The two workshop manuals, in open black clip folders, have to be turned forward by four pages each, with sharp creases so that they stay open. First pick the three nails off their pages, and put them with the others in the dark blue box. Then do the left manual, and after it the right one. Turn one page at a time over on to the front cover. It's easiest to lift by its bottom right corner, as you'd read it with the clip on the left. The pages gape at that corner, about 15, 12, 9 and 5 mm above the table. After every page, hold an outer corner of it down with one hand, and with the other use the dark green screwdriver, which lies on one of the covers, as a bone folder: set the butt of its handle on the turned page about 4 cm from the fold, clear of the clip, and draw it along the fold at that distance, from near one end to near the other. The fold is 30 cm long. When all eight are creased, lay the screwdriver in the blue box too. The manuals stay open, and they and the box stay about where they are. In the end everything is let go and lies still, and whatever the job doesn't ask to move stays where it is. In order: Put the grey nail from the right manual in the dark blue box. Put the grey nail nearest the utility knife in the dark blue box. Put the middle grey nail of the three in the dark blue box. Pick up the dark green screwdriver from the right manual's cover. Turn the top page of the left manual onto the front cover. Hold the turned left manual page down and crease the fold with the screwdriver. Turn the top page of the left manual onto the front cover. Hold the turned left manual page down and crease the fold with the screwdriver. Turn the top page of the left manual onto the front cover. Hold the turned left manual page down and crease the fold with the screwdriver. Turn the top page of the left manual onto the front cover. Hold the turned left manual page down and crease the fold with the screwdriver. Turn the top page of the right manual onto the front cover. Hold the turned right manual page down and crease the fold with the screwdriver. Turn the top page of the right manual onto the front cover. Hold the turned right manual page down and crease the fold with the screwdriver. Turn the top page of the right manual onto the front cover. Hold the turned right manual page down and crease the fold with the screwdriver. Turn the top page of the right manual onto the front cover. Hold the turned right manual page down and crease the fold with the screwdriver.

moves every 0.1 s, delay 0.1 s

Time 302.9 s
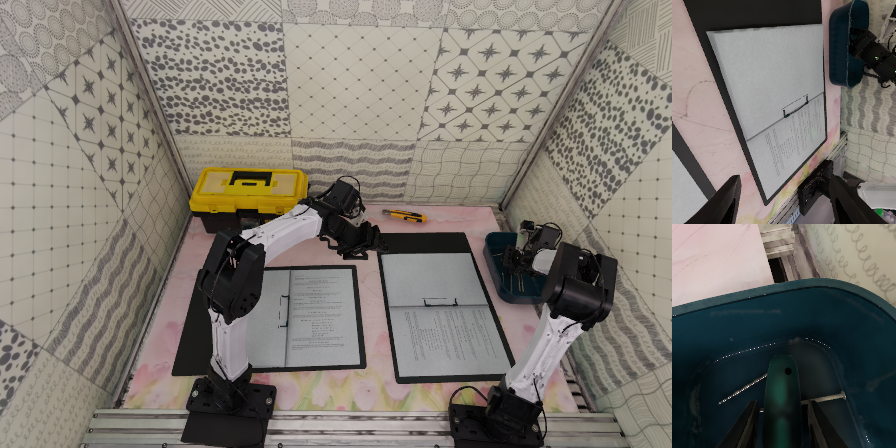C549 R649722409515575564597500476037 L535683380571570503570430485065

hold
R499487497
R499472495
R498460492
R497455490
R495460481498500501511
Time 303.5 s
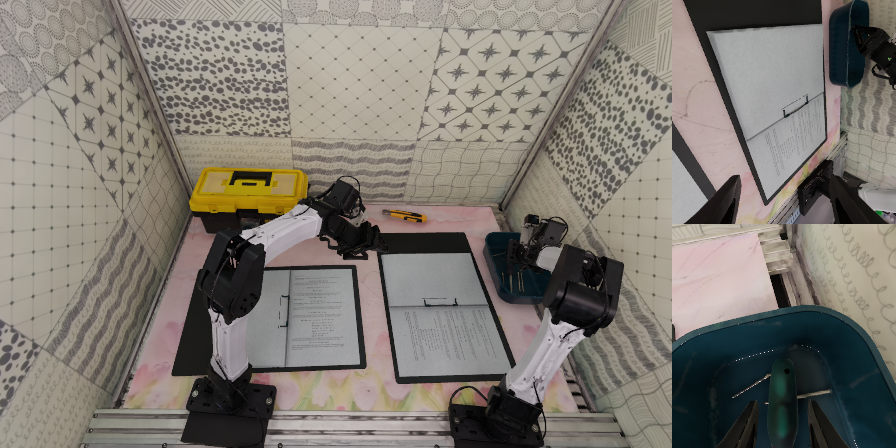C549 R649709409517573567597499476037 L535683380571570503570430485065

R493469472496500502511
R491475465494500503519
R490479460493500503513
R491496467492500504507
R492512476492499504500
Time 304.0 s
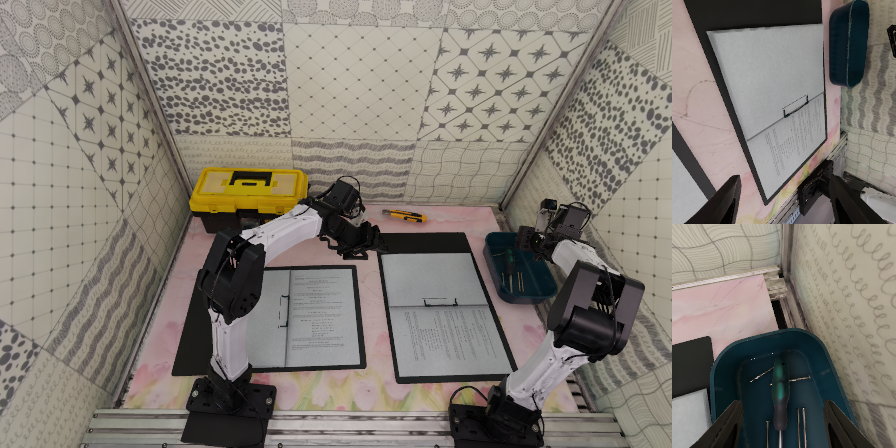C549 R648688401519569569597498475060 L535683380571570503570430485065

R494523485491499505500
R495528488491499505500
R496524490493499504500
R497522492494499504500
R497520493495499504500
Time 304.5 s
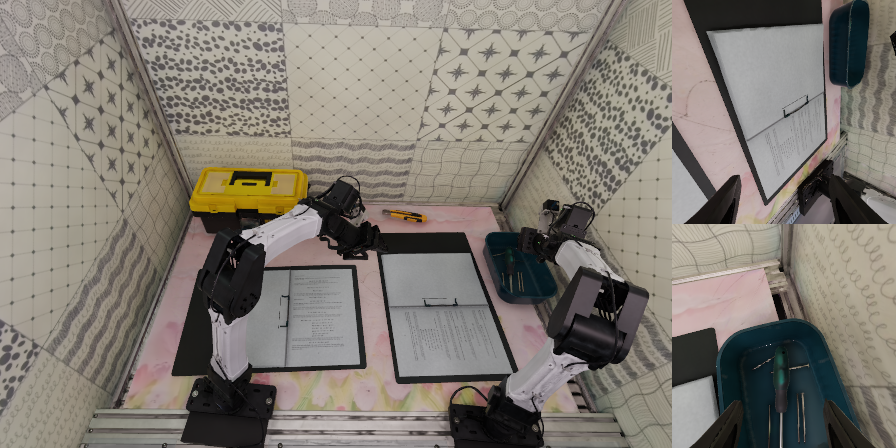C549 R647690398518572567597498476060 L535683380571570503570430485065

R498516496496499503500
R498511498497500502500
R499505499
hold
hold
